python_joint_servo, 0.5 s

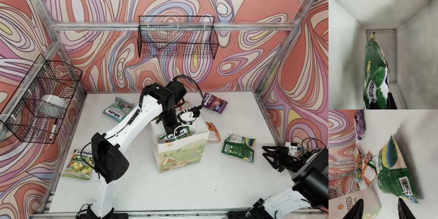R joints -53 94 44 -36 -62 5, 269 -419 88, 73 50 -48, -39 -27 -88, 40. L joints -40 117 125 -87 13 35, 297 2 224, 0 -30 -95, -97 -22 8, 10. Camera -124 60 880, 64 -1 -77, -2 -100 0
right.servo_j([-0.927, 1.634, 0.768, -0.629, -1.074, 0.080])
right.gripper.move(0.040)
left.servo_j([-0.696, 2.040, 2.181, -1.514, 0.231, 0.613])
left.gripper.move(0.010)

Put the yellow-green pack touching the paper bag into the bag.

left.servo_j([-0.712, 2.120, 2.102, -1.515, 0.163, 0.604])
left.gripper.move(0.008)
